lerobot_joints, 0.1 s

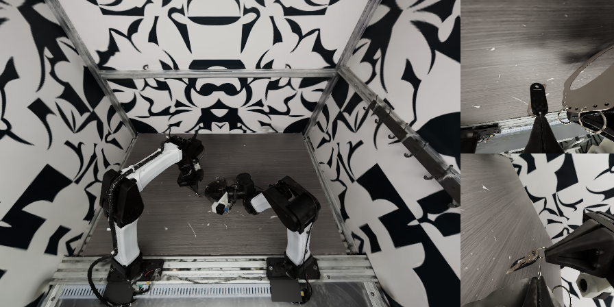R joints 34 112 39 60 -52 -75, 274 38 106, 5 99 -14, 44 11 89, 2. L joints -28 117 103 -84 16 -27, 284 89 121, -29 -18 -94, 2 -98 18, 2. Camera -54 -53 802, 63 -1 -78, -1 -100 1
{"right_j1.pos": 34.3, "right_j2.pos": 111.6, "right_j3.pos": 38.6, "right_j4.pos": 59.5, "right_j5.pos": -52.3, "right_j6.pos": -74.9, "right_grip.pos": 2, "left_j1.pos": -27.5, "left_j2.pos": 117.1, "left_j3.pos": 103.4, "left_j4.pos": -84.4, "left_j5.pos": 16.4, "left_j6.pos": -27.0, "left_grip.pos": 2}

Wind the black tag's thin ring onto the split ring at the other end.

{"right_j1.pos": 34.5, "right_j2.pos": 113.4, "right_j3.pos": 39.1, "right_j4.pos": 64.8, "right_j5.pos": -56.7, "right_j6.pos": -77.7, "right_grip.pos": 0, "left_j1.pos": -28.1, "left_j2.pos": 118.0, "left_j3.pos": 104.5, "left_j4.pos": -89.4, "left_j5.pos": 16.5, "left_j6.pos": -27.8, "left_grip.pos": 0}
